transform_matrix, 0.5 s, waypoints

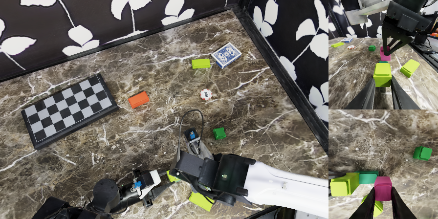R 211 -137 65, 32 -4 -95, 3 -100 5, 31. L 220 -43 43, 4 -99 -16, -100 -4 2, 30. Camera 137 -8 759, 37 -13 -92, -36 -93 -1
right matrix: 0.949 0.028 0.315 0.211 0.044 -0.998 -0.043 -0.137 0.313 0.055 -0.948 0.065; gripper: 0.031
left matrix: 0.023 -0.999 0.040 0.220 -0.155 -0.043 -0.987 -0.043 0.988 0.017 -0.156 0.043; gripper: 0.030

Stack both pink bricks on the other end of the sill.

right matrix: 0.922 0.007 0.388 0.217 0.011 -1.000 -0.008 -0.128 0.388 0.011 -0.922 0.072; gripper: 0.020
left matrix: 0.024 -0.999 0.040 0.220 -0.156 -0.043 -0.987 -0.043 0.988 0.018 -0.157 0.043; gripper: 0.022
